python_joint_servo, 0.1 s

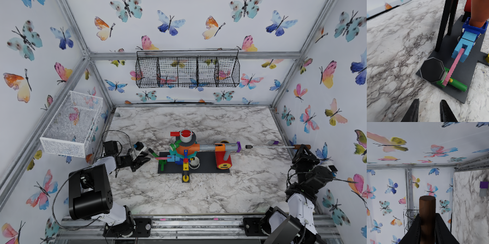R joints -44 49 14 33 -25 89, 269 -467 221, 94 -33 -3, -3 1 -100, 20. L joints 16 88 38 -16 57 62, 304 249 83, 44 -75 -50, -86 -51 1, 29. Camera -114 60 881, 63 0 -77, -1 -100 0
right.servo_j([-0.771, 0.863, 0.247, 0.582, -0.439, 1.555])
right.gripper.move(0.020)
left.servo_j([0.287, 1.537, 0.657, -0.278, 1.000, 1.079])
left.gripper.move(0.029)

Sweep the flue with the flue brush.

right.servo_j([-0.726, 0.815, 0.229, 0.584, -0.401, 1.568])
right.gripper.move(0.009)
